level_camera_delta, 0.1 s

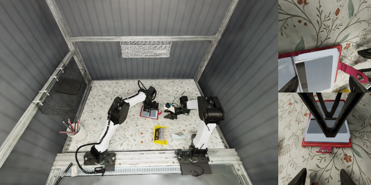R 212 855 471, -79 60 9, 17 7 98, 51. L 111 842 499, 41 91 -8, 90 -42 -14, 82. Camera 876, -1 77 64, 100 1 0

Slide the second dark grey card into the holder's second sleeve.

R501476505507497507499 L490505499500497515501
